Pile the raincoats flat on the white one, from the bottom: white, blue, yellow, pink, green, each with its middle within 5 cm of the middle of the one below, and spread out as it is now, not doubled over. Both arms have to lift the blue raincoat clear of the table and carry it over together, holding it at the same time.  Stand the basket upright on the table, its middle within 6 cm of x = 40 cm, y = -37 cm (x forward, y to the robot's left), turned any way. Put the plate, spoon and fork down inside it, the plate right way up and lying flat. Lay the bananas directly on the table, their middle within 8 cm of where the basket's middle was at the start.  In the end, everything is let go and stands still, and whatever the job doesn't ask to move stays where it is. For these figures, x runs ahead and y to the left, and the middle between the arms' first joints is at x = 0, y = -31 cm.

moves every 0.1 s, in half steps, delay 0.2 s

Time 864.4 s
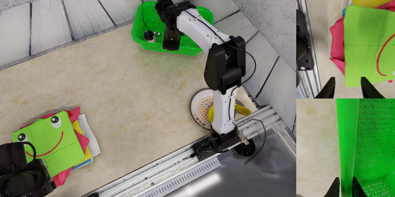C568 R521678386505597524516476596018 L415667250492599513450485585042

R444484402498484499490 L560492523511562485500
R433498379495482497490 L570494525518574484500
R431506373495484496490 L573496529524580482500
R434516375495486496490 L574496532528582482500
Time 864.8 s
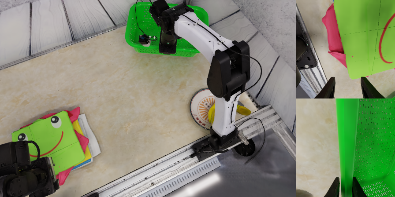C568 R514673376501596526508474596018 L421666252500599517468484593042

R440520378495488496490 L576502531528586482500
R440520382498490495490 L577508529531586486500
R441518385500490496490 L577508529538584489500
R440520387501490494490 L574506530544584490492
